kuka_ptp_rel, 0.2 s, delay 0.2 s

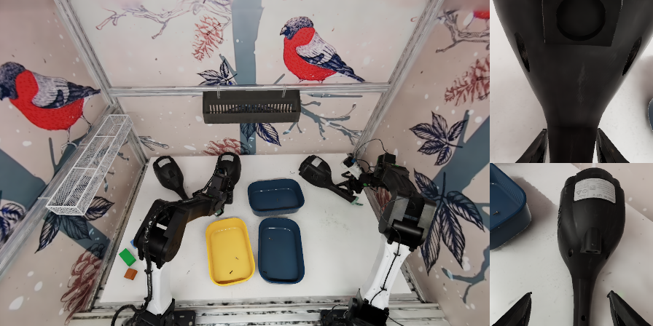R joints -23 129 107 -50 -47 -67, 504 -387 112, 47 59 -66, 78 -62 1, 73. L joints -23 115 69 0 -10 -14, 484 134 57, 69 -10 -72, -10 -99 5, 44. Camera -93 43 896, 67 0 -74, -1 -100 0

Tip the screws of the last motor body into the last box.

R: GRIP(72.6)
L: PTP_REL {A1 0.21, A2 1.13, A3 0.10, A4 0.21, A5 0.56, A6 0.03}
L: GRIP(0.0)
